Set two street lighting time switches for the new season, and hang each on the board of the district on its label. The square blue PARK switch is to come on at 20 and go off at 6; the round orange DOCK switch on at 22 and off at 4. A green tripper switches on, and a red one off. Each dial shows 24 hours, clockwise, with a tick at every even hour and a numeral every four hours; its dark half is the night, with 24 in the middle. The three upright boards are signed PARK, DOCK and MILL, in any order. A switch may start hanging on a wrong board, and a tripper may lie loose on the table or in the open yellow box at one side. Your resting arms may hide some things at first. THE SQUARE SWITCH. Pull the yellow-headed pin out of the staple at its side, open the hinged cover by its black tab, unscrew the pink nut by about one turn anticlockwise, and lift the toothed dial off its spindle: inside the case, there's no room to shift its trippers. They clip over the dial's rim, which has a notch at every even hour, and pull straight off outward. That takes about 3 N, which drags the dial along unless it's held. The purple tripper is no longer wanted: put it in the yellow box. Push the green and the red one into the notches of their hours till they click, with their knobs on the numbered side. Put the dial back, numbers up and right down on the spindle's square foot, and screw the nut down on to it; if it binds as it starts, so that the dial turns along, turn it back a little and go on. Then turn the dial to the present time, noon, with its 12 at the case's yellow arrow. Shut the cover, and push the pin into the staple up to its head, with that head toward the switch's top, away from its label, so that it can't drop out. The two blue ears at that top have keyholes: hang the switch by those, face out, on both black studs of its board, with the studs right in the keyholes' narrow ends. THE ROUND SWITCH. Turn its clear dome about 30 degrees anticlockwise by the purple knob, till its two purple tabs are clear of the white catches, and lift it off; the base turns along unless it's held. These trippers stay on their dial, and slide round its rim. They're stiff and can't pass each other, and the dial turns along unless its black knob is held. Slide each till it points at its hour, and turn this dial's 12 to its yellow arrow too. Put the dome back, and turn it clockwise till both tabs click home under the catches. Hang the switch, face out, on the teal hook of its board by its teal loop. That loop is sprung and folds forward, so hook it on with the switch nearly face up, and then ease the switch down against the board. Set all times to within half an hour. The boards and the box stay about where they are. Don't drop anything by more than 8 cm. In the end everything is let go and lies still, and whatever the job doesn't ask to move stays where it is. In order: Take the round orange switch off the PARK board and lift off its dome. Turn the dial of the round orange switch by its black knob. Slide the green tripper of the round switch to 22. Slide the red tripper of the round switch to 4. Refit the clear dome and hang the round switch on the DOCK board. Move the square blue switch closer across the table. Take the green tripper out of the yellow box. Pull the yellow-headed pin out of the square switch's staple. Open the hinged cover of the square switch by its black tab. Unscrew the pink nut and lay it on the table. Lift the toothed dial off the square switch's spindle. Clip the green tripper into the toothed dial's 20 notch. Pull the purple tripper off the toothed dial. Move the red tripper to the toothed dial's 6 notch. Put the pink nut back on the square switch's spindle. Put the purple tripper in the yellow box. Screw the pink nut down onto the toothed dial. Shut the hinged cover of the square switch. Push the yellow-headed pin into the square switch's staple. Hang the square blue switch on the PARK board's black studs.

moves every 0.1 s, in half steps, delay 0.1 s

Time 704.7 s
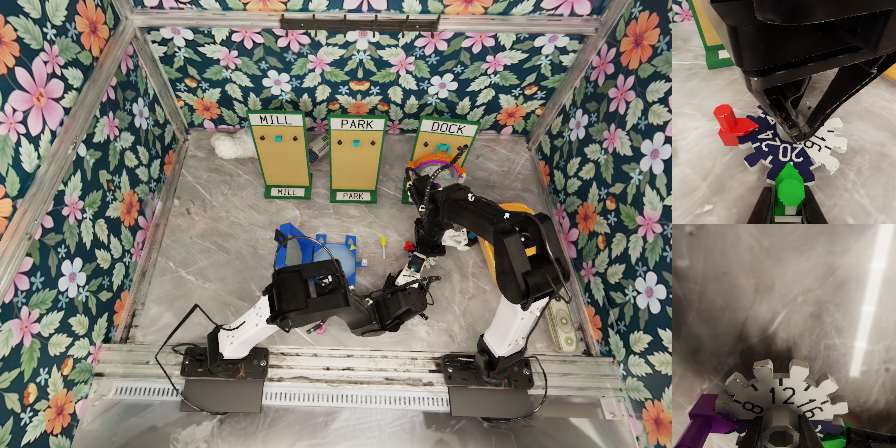C559 R558737368500600499497499400021 L553738359545532583588502452016

R498500485494480500490 L504492501
R499500483494484500490 L501492501
R502498489497494497490 L501494496
R505498491498500496490 L500496494501500499500
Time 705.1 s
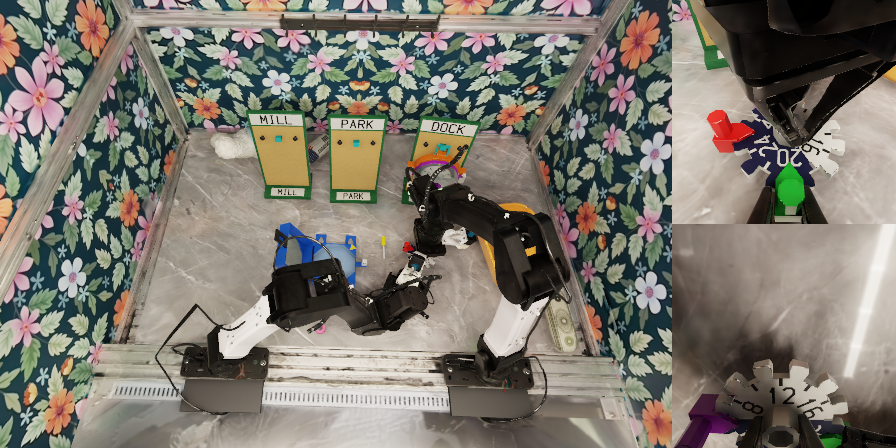C559 R558737368499600499503499400021 L553738359545533583588501452016

R507496495498504496490 L501498493
R507496498501508496490 L501500490500502500500
R507496498501508496490 L500500492
R507496498501506496490 L501500490
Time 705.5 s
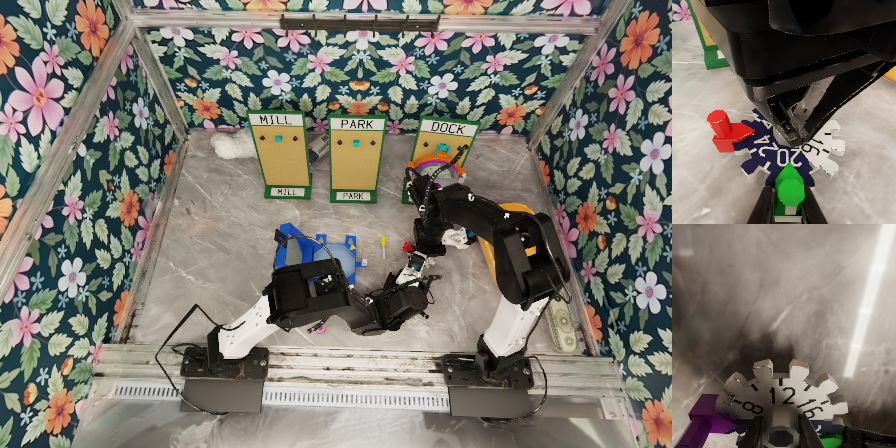C559 R558737368499600499502499400021 L553738359545533583588501452016

R507496498501504496490 L501500490
R507496498 L500500492
R507496498 L500500492
R504496498 L500500492
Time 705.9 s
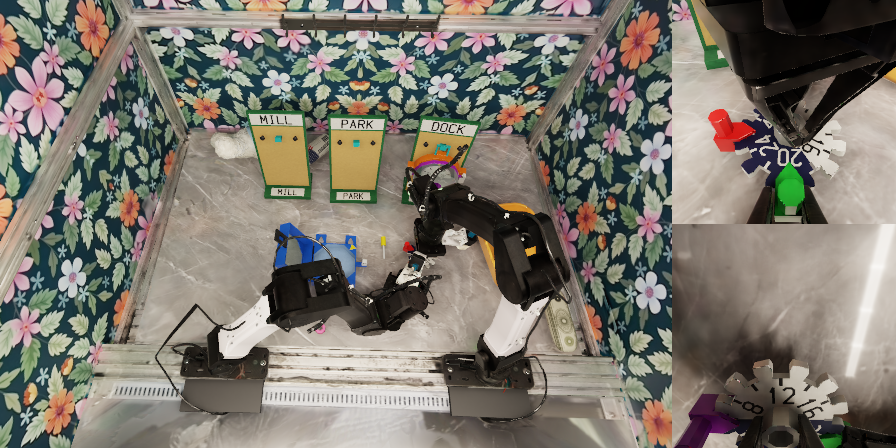C559 R558737367499600499501499400021 L553738359545533583588501452016

R504496498 L500500492
R504496498 L500500492
R504496498 L500500492
R504496498 L500500492
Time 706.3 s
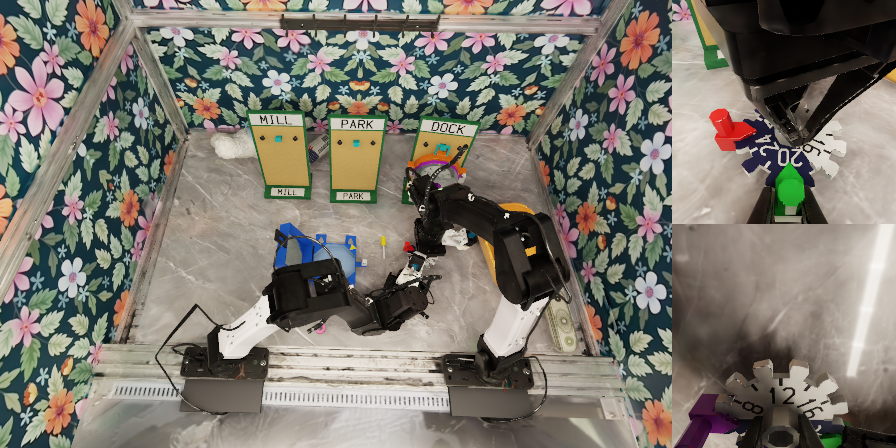C559 R558737367500600499499499400021 L553738359545533583588501452016

R503496500 L500500494
R503496503
R502496504
R502496504
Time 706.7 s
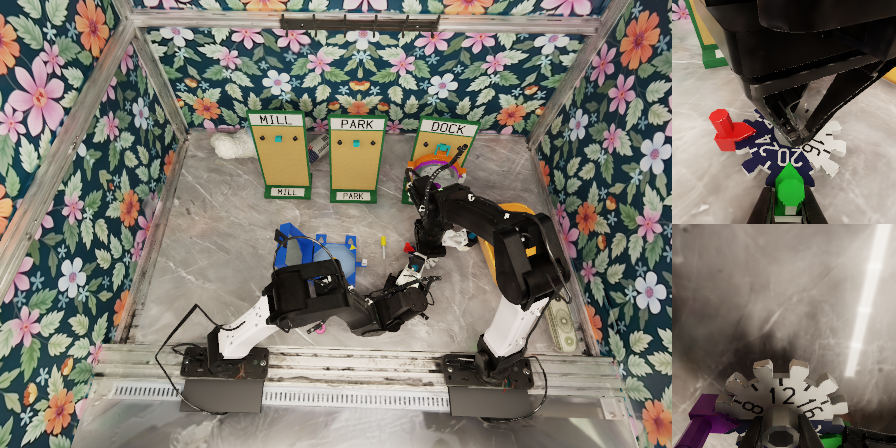C559 R558737367500600498499498400021 L553738358546533583587501451016

R502498504
R502498504
R500498506
R500498506
R500500506
R500500506
R500500506
R500500506
R500500506
R500500506
R500500506
R500498506 L499502499501500501521
R502498504 L499502499501500501521
R497500503 L500504500501500501512
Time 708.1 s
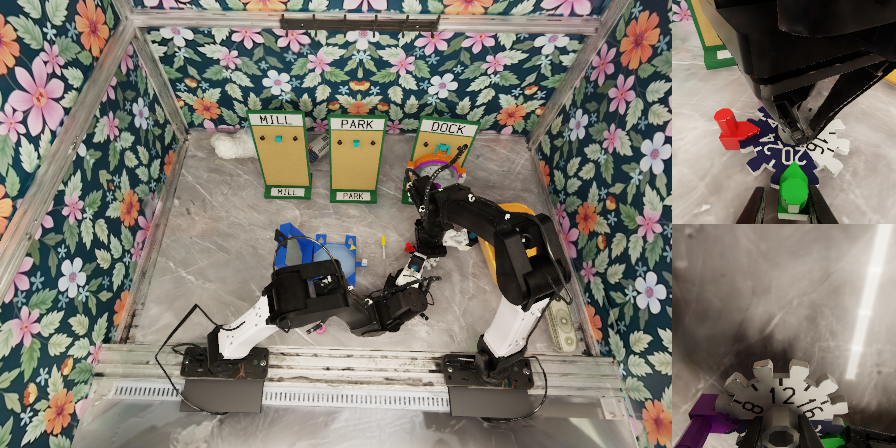C559 R559737367502600499500499400021 L553738358545532583588501452030

R493500502 L504502498
R493500502 L506502497
R493500502 L506502497
R493500502 L495502482
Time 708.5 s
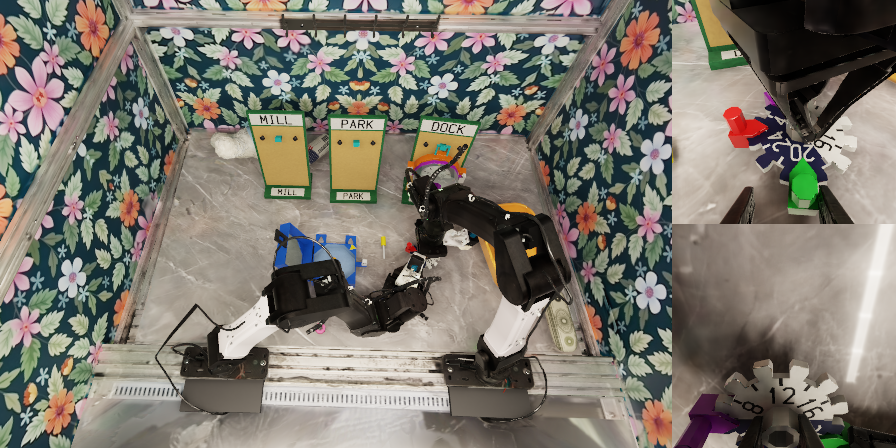C559 R560737367503600499500499400021 L552738358544532584588502453036

R493500502 L489500471
R493500502 L483500462499504499500
R494500503 L490490469
R494500503 L496478475500502492500
R497498503 L496476480501500490500
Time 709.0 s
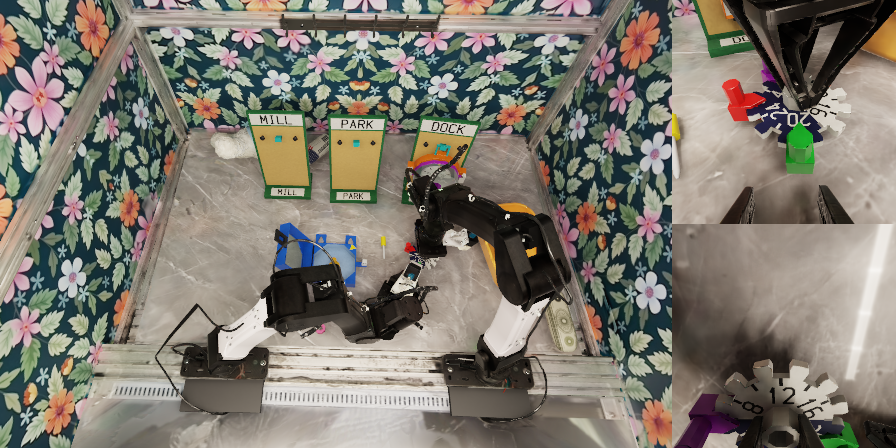C559 R559737367501600499500499400021 L549740354545534583587505451036

L495480479500500492500
L493482478498500493500
L495482479498500493500
L494482480498500493500
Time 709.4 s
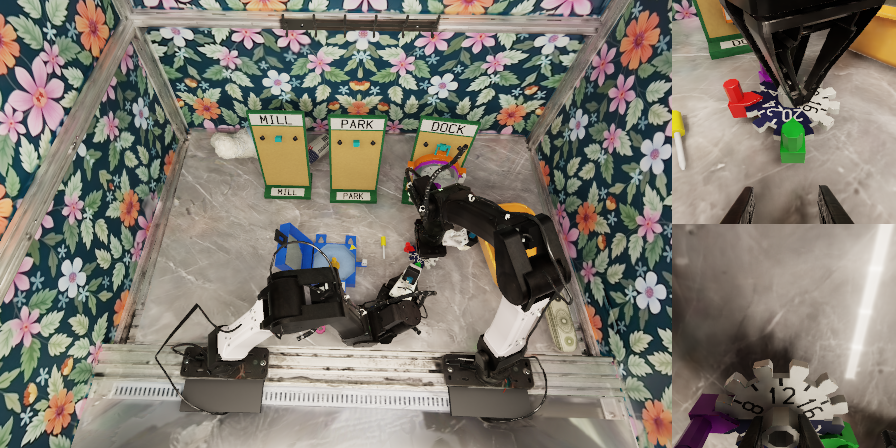C559 R559737367501600499500499400021 L548739351546533582586505450036

L494486480498500493500
L494490486
L498490490498500493500
R500500503500458500490 L500490494498500493500
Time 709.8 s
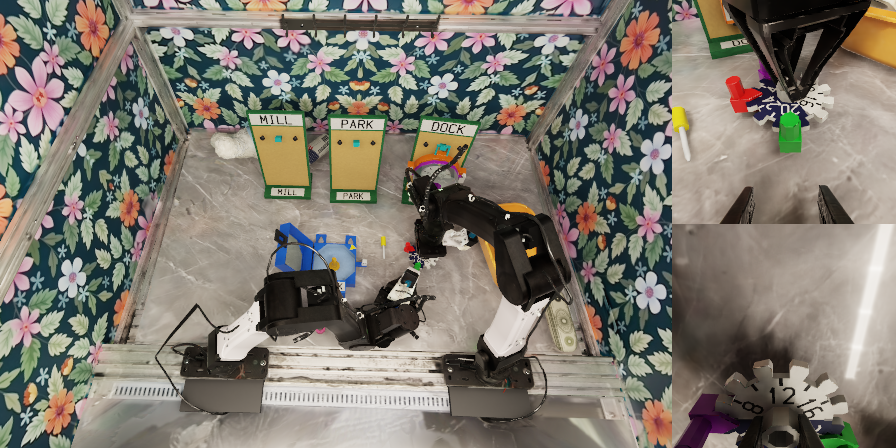C559 R559737367501600499500499400021 L547738349547533582586505449036

R501500501500414500490 L501488496498500493500
R500500500500378500490 L503488497498500493500
R500500500500358500490 L503488497498500493500
R499500499500350500490 L503490497500500494500
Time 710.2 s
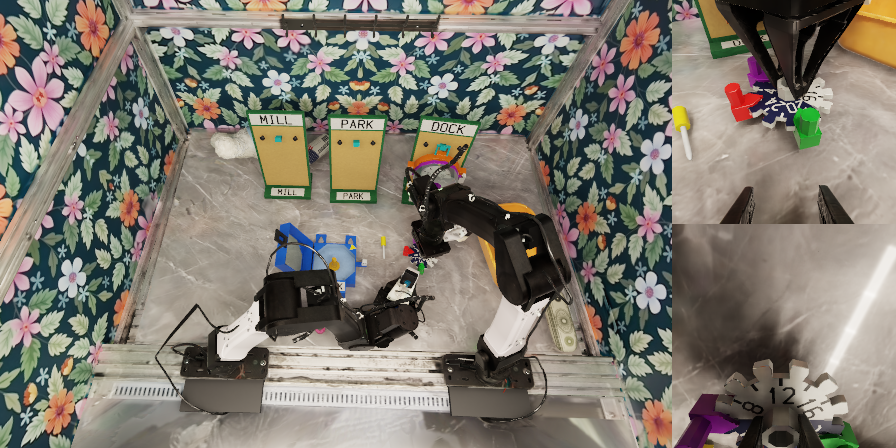C559 R559737367501600499535499406021 L547737349547533582586504449036

R499500499500344500490 L501494496
R499500499500342500490
R500500500500340500490
R500500500500340500490
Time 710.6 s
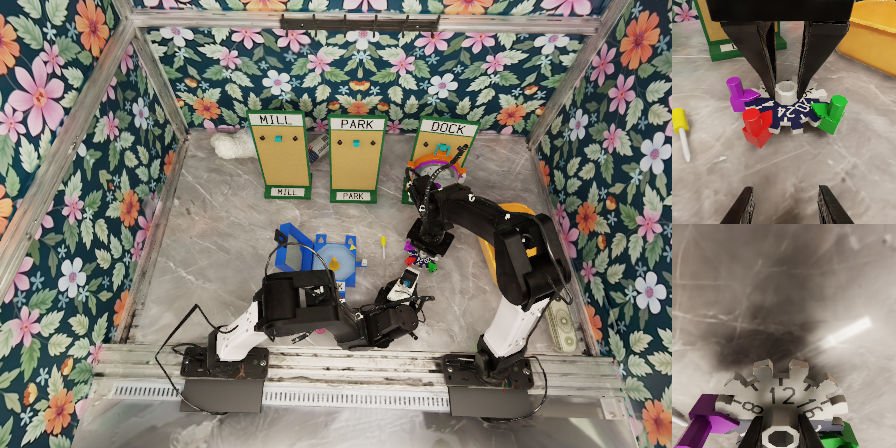C559 R559737367501600499588499453021 L547736348548532582586502449036

R499500499500340500490
R499500499500340500490
R499500499500340500490
R500500500500340500490
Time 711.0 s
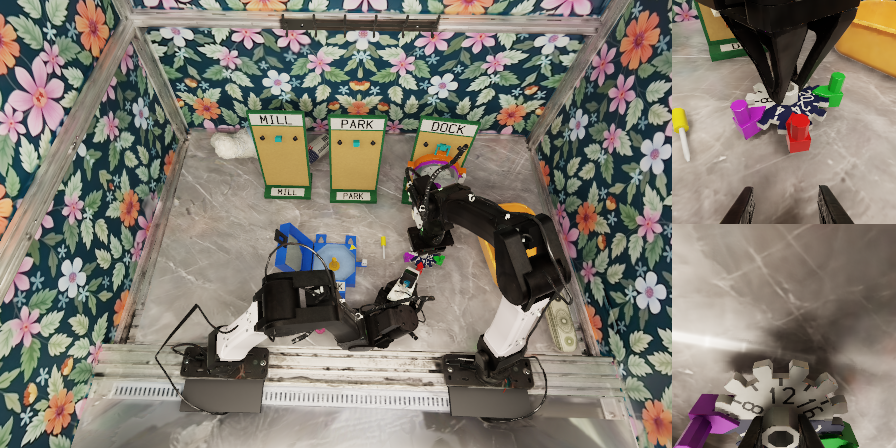C559 R558737367501600499597500526021 L547736348548532582586502449036

R500500500500340500490
R500500500500382500490
R499500499500424500490
R499500499500460500490
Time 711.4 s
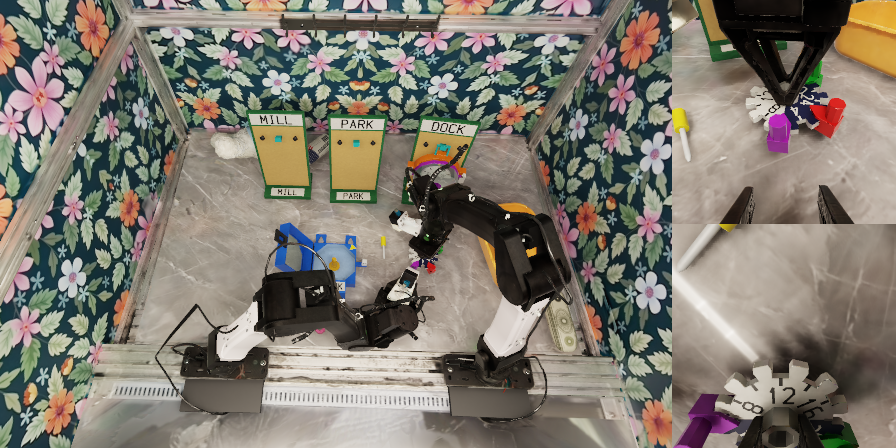C559 R558737367501600499560500580021 L547736348548532582586502449036

R500502500500480500490
R501500499500488500490
R501500499500492500490
hold
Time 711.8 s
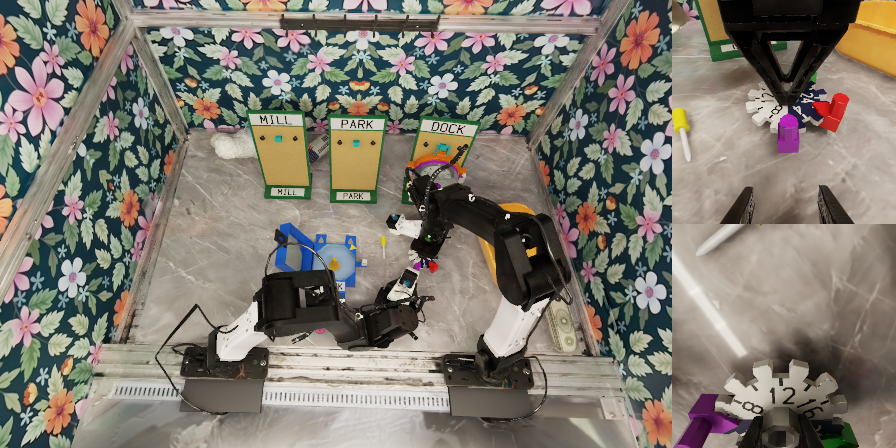C559 R558737367501600499550501587021 L547736348548532582586502449036

hold
hold
hold
L512500517499496499500
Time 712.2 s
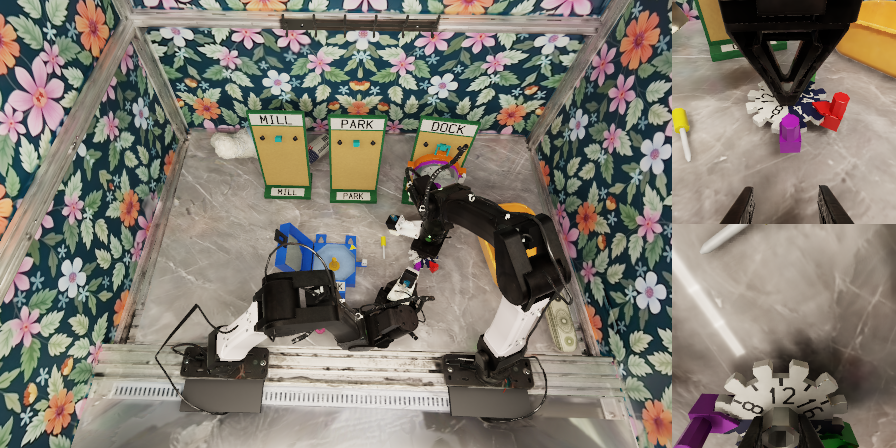C559 R558737367501600499548501588021 L547736348548532582586502449036

L521502528499494499500
L525502532500492500500
L523510535499492501500
L510530536497494509500
L503540532498494511500
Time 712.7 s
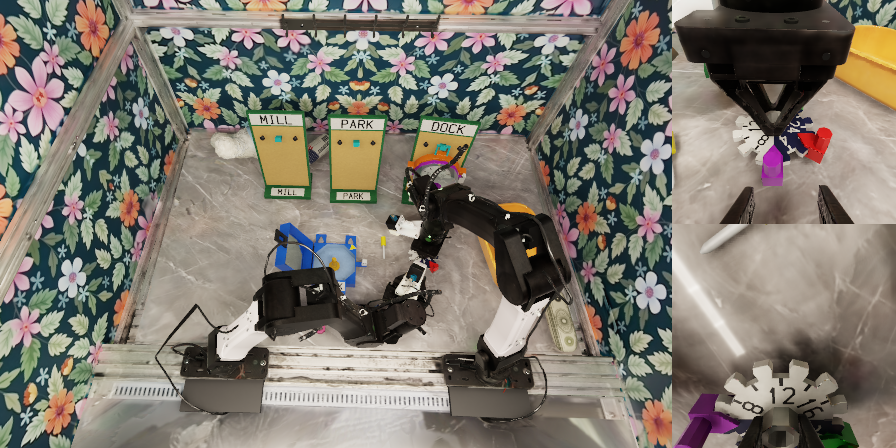C559 R558737367501600499548501588021 L552731351548528583587498451036

L502540527498496511500
L507536522496498510500
L508534524496500510500
L508532527496500510500
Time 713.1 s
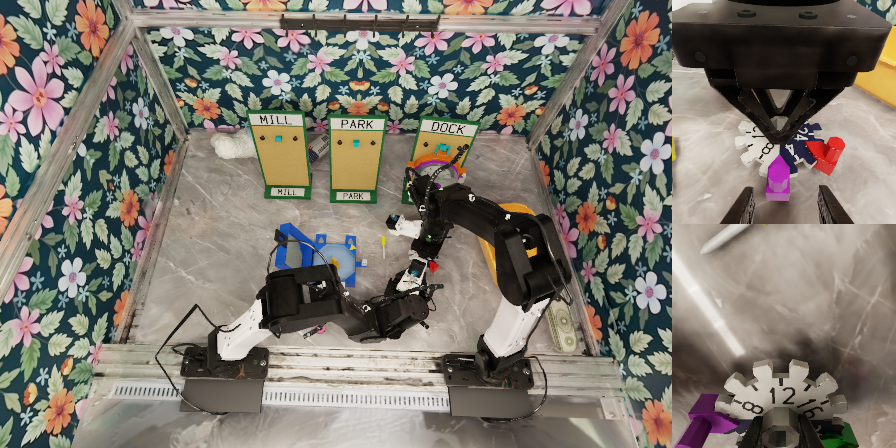C559 R558737367501600499548500588021 L553732354546529584588498453036

L507536522496500510500
L505538515498502511500
L505538510498502511500
L503536508498502511500
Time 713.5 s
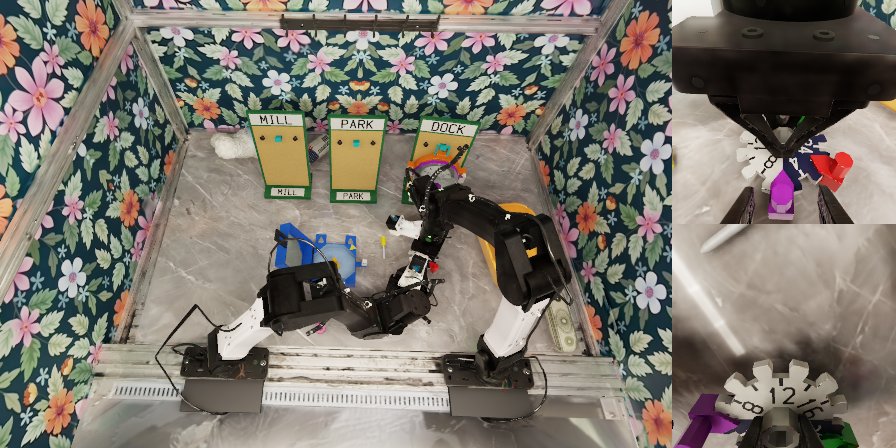C559 R559737367501600499549501587021 L554732356545529585589498454036

L503534508498502511500
L503534508498502511500
L503534508498502511500
L500530506497502509500
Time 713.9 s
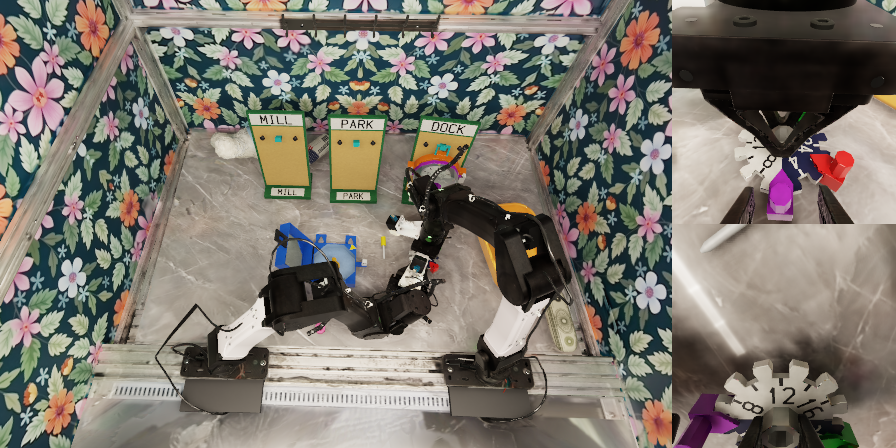C559 R559737367501600499549501587021 L554733357545529584589498453036

L499520504499502507500
L500506500
L503500500
hold
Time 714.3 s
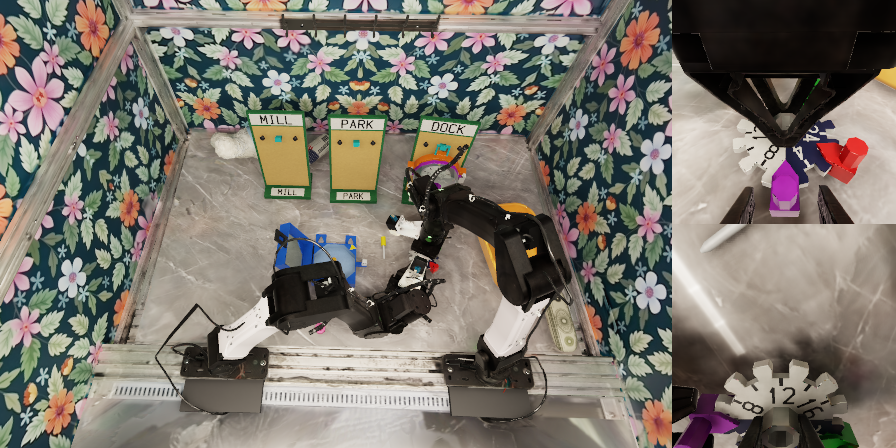C559 R559737367501600499549501587021 L554737357544532584588502453036

hold
hold
hold
hold
L500500500499500499474
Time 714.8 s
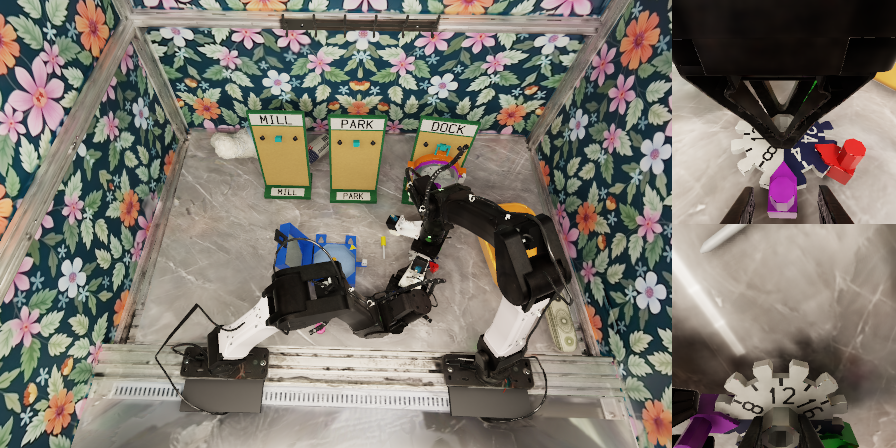C559 R559737367501600499549501587021 L554737357545532584588502453036

L500500500499500499474
L500498500499500499486
L501498499499500499495
L501498499499500499495
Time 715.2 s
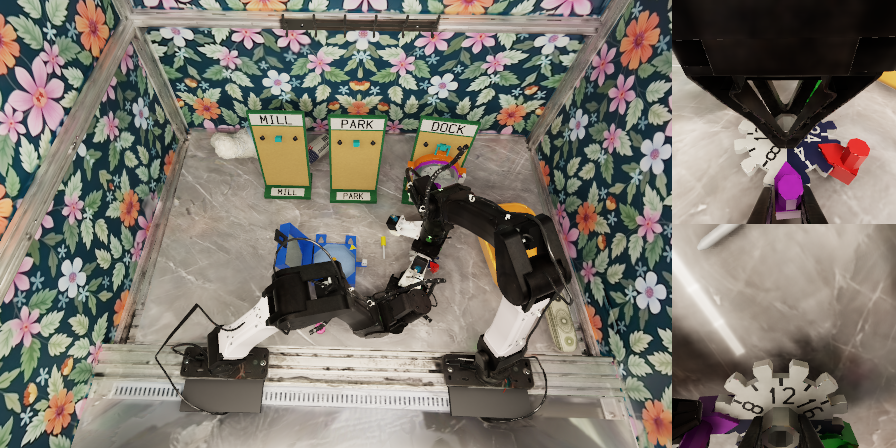C559 R559737367501600499549500587021 L554737357544532584588502453016

L501498499499500499495
L501498499499500499505
hold
R502498510503502500490 L500502492496502502500
R505496518506504500490 L499506483492504506500
R507492525510504498490 L499512477490506510500
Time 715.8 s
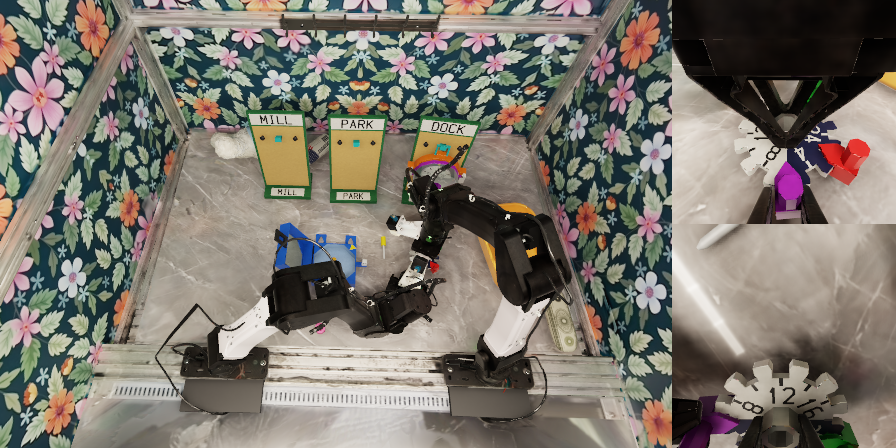C559 R559737367501600499549500587021 L554737357544532584588501453016

R510490534513504498490 L496514472488506513500
R511488541517504497490 L493518469486508515500
R515484549518506495490 L494522462484510518500
R513484548518504495490 L493524463488510516500
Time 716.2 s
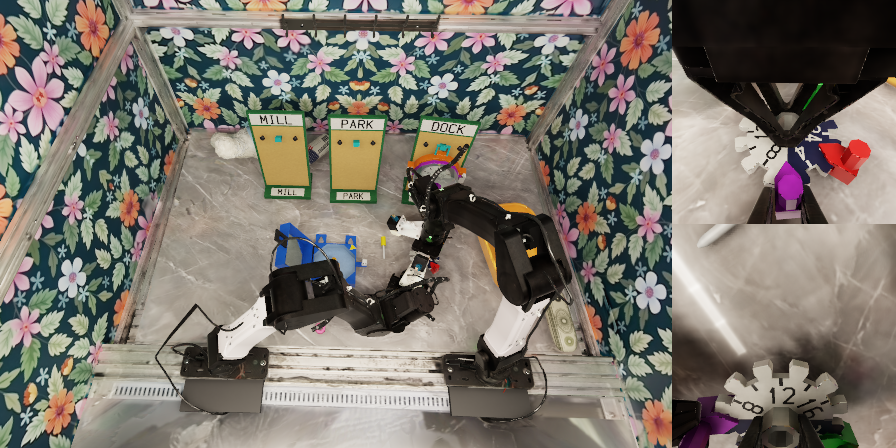C559 R559737367501600498549501587021 L554737357543536583588500453016

R513484548518504495490 L493524466491508516500
R507486539517502497490 L493520475495506512500
R502490524508500497490 L492506488497502506500
R503492517506500497490 L494498492
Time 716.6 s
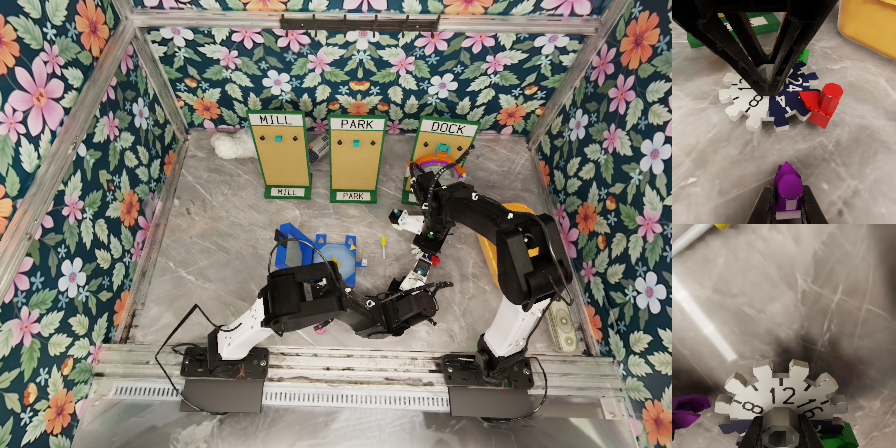C559 R560736371502600505551495586021 L554740353544543579586504449016

R502492513 L495496493
R502498507 L497494494
L497492494
R497504492497500500490 L491486492505498494500
